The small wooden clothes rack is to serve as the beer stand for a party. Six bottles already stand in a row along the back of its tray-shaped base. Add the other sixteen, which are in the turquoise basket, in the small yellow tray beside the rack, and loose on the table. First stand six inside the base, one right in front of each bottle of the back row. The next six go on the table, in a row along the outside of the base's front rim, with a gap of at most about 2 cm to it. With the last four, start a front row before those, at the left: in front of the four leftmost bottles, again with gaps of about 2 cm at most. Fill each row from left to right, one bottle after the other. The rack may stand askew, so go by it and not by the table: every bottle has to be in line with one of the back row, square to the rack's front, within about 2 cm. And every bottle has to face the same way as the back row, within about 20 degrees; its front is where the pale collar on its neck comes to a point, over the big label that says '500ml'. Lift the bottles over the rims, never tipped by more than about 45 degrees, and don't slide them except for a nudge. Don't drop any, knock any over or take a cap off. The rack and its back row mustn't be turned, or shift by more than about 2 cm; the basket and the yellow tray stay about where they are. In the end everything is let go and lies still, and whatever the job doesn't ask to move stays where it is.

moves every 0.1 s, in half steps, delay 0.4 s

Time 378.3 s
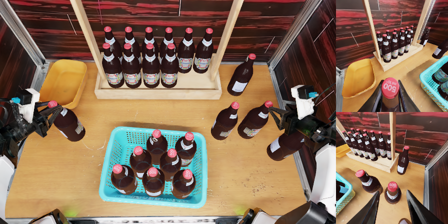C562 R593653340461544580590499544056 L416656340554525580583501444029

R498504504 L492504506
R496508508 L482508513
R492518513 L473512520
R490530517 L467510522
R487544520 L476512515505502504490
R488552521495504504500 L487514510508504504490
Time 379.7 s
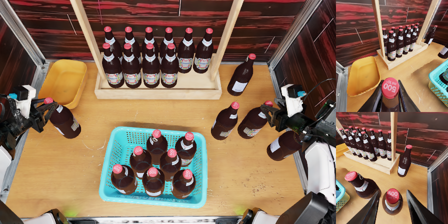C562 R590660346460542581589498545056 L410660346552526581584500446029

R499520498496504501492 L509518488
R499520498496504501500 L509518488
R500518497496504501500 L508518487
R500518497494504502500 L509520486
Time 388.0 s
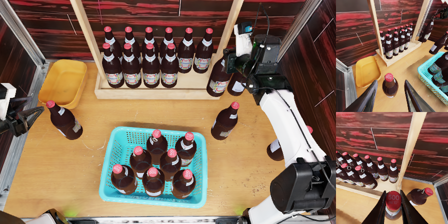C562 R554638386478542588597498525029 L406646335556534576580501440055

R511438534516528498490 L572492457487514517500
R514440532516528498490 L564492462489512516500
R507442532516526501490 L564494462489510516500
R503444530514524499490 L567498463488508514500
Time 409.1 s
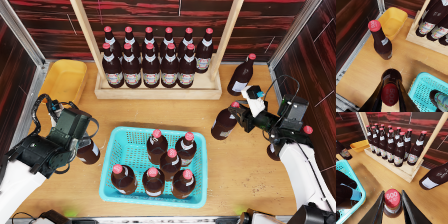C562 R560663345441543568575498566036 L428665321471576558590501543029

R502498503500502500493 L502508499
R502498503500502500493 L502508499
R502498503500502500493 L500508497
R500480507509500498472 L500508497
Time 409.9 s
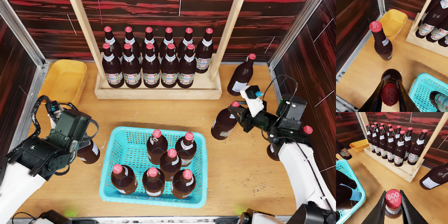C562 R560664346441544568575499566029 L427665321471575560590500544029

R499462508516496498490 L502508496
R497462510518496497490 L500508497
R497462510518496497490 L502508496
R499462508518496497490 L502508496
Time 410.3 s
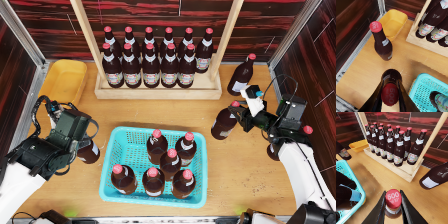C562 R560664346442544568576499565029 L427665321471575560590500544029

R499464508516496498490 L502508496
R499464508516496498490 L500508497
R499464508516496498490 L502508496
R497466510516496498490 L502508496
R496466508516496498490 L502508496
R498466507516496498490 L500508497
R500460507512504499490 L502508496
R500456507509510498490 L502508496
R502452509507514500490 L502508496
R499452506506514501490 L502508496
R498454504506512501490 L502508496
R498454504506512501490 L502508496
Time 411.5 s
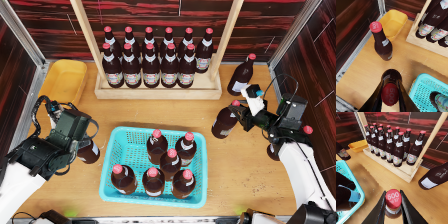C562 R560663347442543569576498565029 L427665321471574560590500544029

R500458503504510502490 L502508496
R498462501504510502490 L502508496
R496470498500510503490 L502508496
R495478496495510504490 L502506496
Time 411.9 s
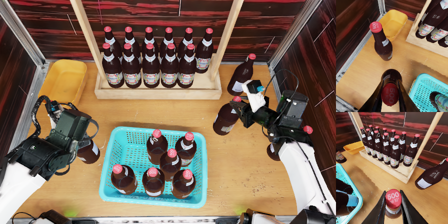C562 R561659349447543573580496560029 L427665321471574560590500544029

R494480495495508504490 L502506496
R497480492500508503490 L502506496
R498480494501506502490 L502506496
R501480494 L502506496
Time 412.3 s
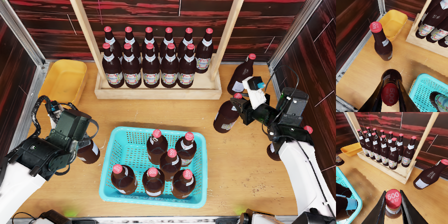C562 R561657350450544575582497557029 L427665321471574560590500544029

R498478494 L502506496
R498478494 L502506496
R498478494 L502506496
R498482497 L502506496
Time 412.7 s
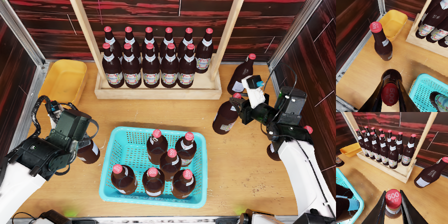C562 R560657350451545574583499556029 L427665321471574560590500544029

R500490500 L502506496
L502506496
L502506496
L502506496
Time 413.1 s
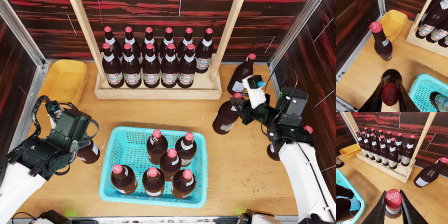C562 R560655349452544575584499554029 L427665321471574560590500544029

L502506496
R500494510500504500490 L502506496494502499528
R500486517502510499490 L502506496494502499528
R499472533503518500490 L501506494496502501525
R501462549506526501490 L498500494
R506454568508538501490 L497482490
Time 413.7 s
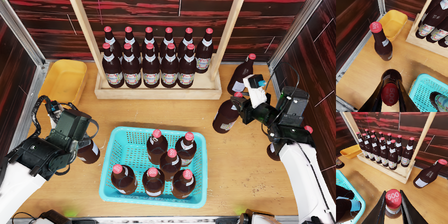C562 R560654349452544576584498554029 L427665321471574560590500544029

R512452583508548501490 L499468486502504506500
R518454591508554501490 L505446476502504506500
R525450594511558502490 L509422468505502504500
R529446590514560502490 L506410461506496505500
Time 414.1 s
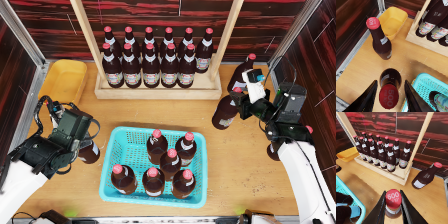C562 R559650351456543579587498550029 L428667321472576559590499544056

R531444586514560502490 L501412454505490506500
R532446581514558502490 L489430458506478511500
R535450574513556500490 L479446468505466514500
R532460563510554500490 L462466493506456515500
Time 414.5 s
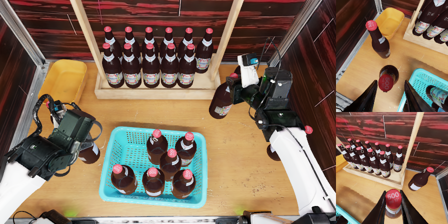C562 R556644363473544586595498531029 L431661319474576560591499541056

R532468556507552500490 L451474511510450517500
R531478552504548499490 L441480531513450518500
R530484547503544500490 L438482544515452517500
R526488543503540500490 L440484550515456517500
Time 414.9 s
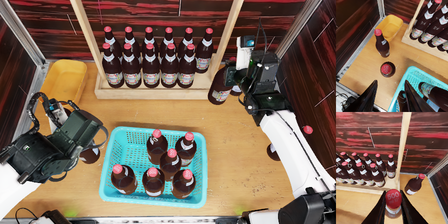C562 R556637373490541591599499511029 L434651314470574560588498547056

R526490538502538499490 L446486552515462517500
R522492533502534499490 L452486553515468514500
R518492531502532499490 L455486550513472515500
R519496529502528496490 L458484548512474513500
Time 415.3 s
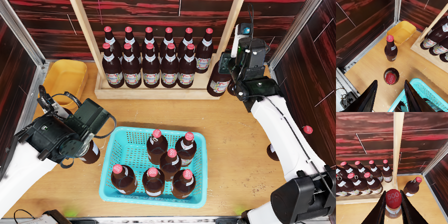C562 R555635381504542591600500496029 L428651319452571552575501567056

R519496526502526496490 L462484546512476513500
R521498519502524496490 L464486542510478513500
R523500518502524496490 L465486536510480513500
R526498511504522495490 L468486534508482514500
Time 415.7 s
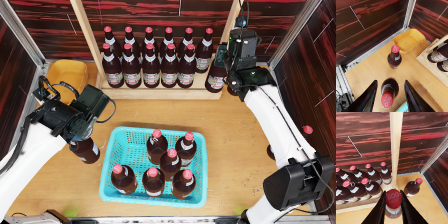C562 R554634385510544589599501488029 L422653326442567546563502577056

R526498508504520495490 L470486530507484512500
R526496508505518494490 L475482521507488512500
R526494508505518494490 L476482518506488511500
R526492508505518494490 L478482514504490512500
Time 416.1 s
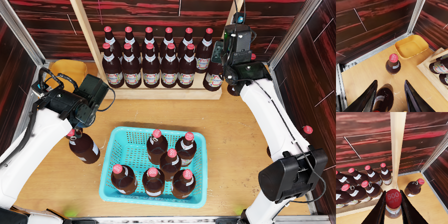C562 R553634388513546588599501485029 L418654334434564541553500585056

R526492508508518494490 L478482514503490510500
R525494507505516494490 L477486512501492512500
R521494505506514495490 L477484512501490512500
R515494504505510496490 L480484507501492512500
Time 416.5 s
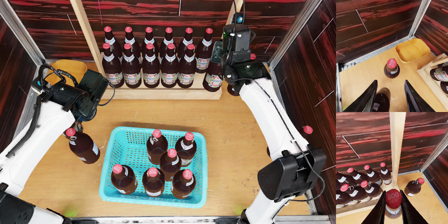C562 R553635388514546588599501484029 L415655338431562538548499588056

R509494506506506498490 L483484507501494512500
R504494505 L482484503498494511500
R500496503 L482482503498496511500
L483484500498496511500
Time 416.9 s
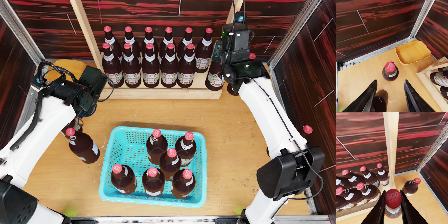C562 R555635388519546587598500479029 L414655340430561536545498590056

R497504500 L483484497497498512500
R499506498 L485484496498498511500
R499506498 L485484496498498511500
R499506498 L485484496497498510500
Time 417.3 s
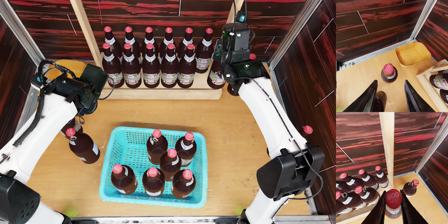C562 R556633389522543588597499476029 L414655341428560535542497591056

R499506498 L488486497497498510500
L490490497498500507500
L496496498
R498494501
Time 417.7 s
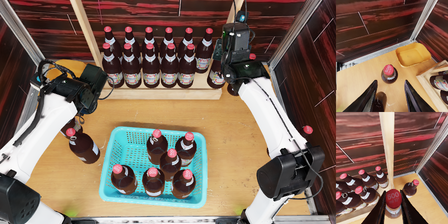C562 R556633389522543588597499476029 L413655341427559535542498591056

R497492500
R498492501
R498492501
R494498509 L497504500
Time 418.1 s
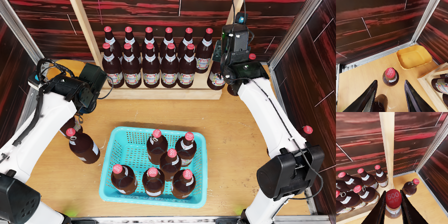C562 R556635389522544587597499476029 L411653341425557534541499591056

R489504518 L496506501
R482512536 L491510502
R474522552 L492514503
R469526563 L491516504
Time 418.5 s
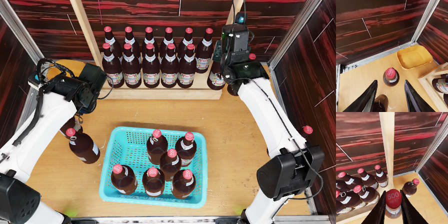C562 R556635389522544587597499476029 L411653341425557534541500591056

R469522563 L492516506
R473512557 L492516506
R478504554506504501490 L492516506
R483504545507504502490 L490514507
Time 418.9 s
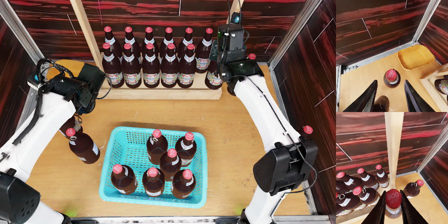C562 R554639393521545587597498477029 L410655341425557533541502591056

R489510538507506502490 L490512507505500496500
R496522525504506502490 L490510507506500495500
R500530520503506500490 L492510506506500495500
R502530513503506500490 L492514506506502495500
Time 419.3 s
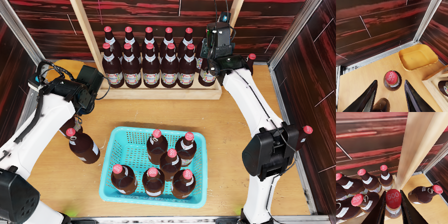C562 R548645403520545587598498479029 L408658342424556532541503591056

R504532509504506499490 L492514506506502495500
R505538506503506500490 L493510508506502495500
R506540505 L495506506508502494500
R505536504 L498504507508502494500
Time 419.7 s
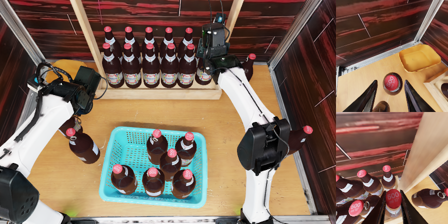C562 R547649406520545587598499479029 L406660343424556532540504591056

R505528504 L498506504508502494500
R505524504 L498504504508502494500
R505522504 L500502503508502494500
R505520504 L500498503508502494493
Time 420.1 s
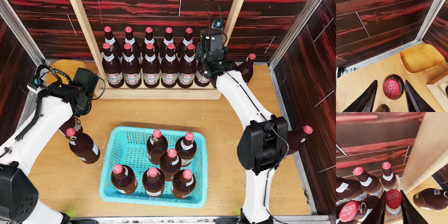C562 R547654407520545587598499478029 L404663343423556531540505591056

R505518504 L502496503508502494493
R505514504 L503496500507500492481
R506514501 L504496499507500492485
R506514501 L504496499507500492492
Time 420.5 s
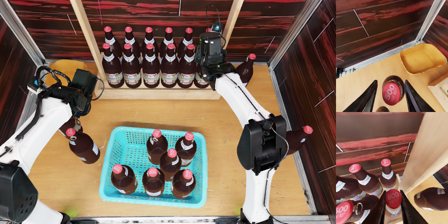C562 R546658407520544587598499478029 L403665344423556531541505591054

R506514501 L504496499507500492500
R506512501 L504496499505500494500
R506512501 L504498499504500495500
R506512501 L503502500503500498486
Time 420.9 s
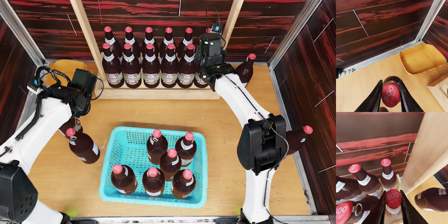C562 R546658407520543588598500478029 L403665344423556532541505591035

R503512500 L502504499502500499486
R503510500 L502502499502500499492
R500506500 L500502500500500500492
R500506500 L500502500500500500492
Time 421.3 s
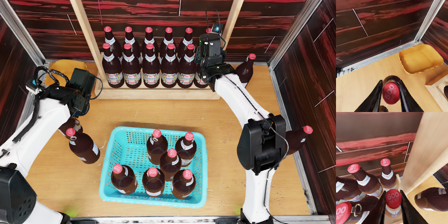C562 R547658407521543588597500477029 L403664344425557533541502591032

R500506500 L497488502504498502472
R500506500 L494476505509498506490
R500506500 L494476505509498506490
R500506500 L494476505509498506490
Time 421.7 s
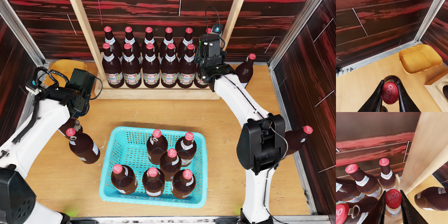C562 R547659407522543588597500476029 L403664344425557533541501591029

R500506500 L494476505509498506490
R500506500 L494476505509498506490
R500506500 L494476505509498506490
R500504500 L494478505509498506490
R500506500 L494478505509498506490
R500504500 L494478505509498506490
R500504500 L495478504509498506490
R500504500 L495478504508498504490
R500504500 L495480504508498504490
R500504500 L495480504506498505490
R500504500 L494480502506498505490
R500504500 L498478504504506502490
